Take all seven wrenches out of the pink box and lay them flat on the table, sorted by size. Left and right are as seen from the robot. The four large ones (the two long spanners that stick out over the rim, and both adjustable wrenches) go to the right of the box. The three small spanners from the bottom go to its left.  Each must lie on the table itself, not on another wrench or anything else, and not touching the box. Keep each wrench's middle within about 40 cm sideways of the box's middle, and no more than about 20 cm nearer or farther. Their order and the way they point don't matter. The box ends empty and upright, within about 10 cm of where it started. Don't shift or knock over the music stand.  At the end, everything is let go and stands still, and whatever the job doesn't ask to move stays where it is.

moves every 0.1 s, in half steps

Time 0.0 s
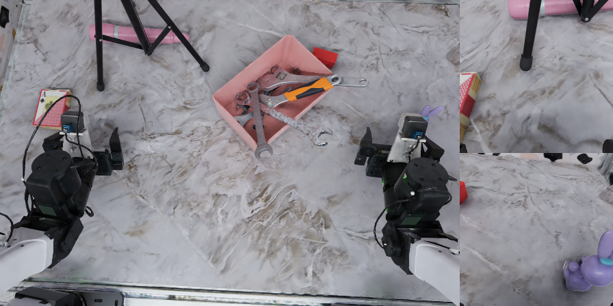C575 R579666306521541589598486483093 L424669310495546589599513498093

R500478500490498503500
R500458500480496505500
R464424502467494510494
R432414502453492515494
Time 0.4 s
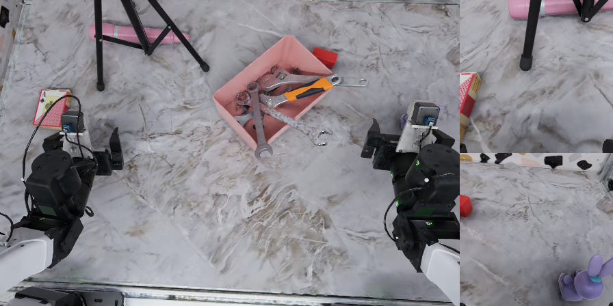C575 R579658307520544588598487485090 L424669310495546589599513498093

R389446487437490518487
R372486468427492517490
R369512455423498513486
R375516456424502509490
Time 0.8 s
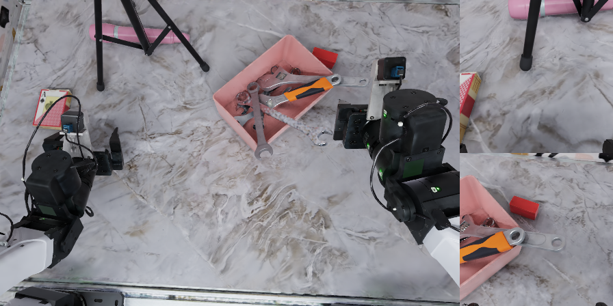C575 R552642311503565576600495500071 L424669310495546589599513498093

R379502460430504507486
R381486462434506506490
R381478464438506506486
R379476464438504506490
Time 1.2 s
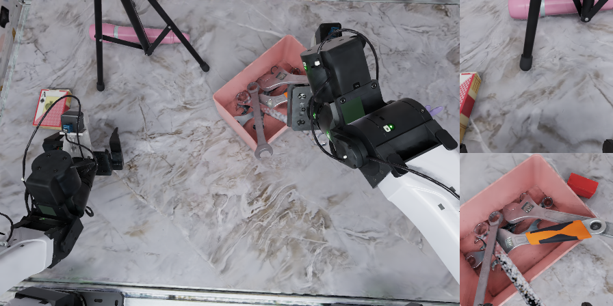C575 R528635312496583556600502504053 L424669310495546589599513498093

R387482459440502504487
R395486457442502504492
R427496451448502499493
R453502451456502497500
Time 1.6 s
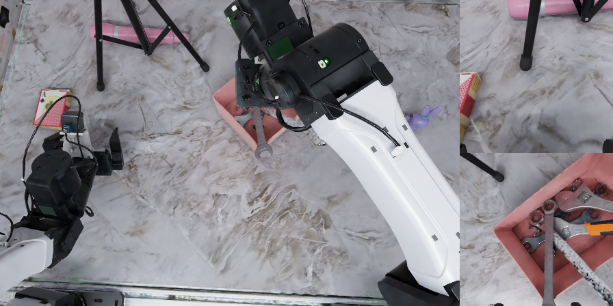C575 R508628313489591540599509506041 L424669310495546589599513498093

R489514451465504492500
R507518455473504492500
R516520463479502491500
R510514475486502495500
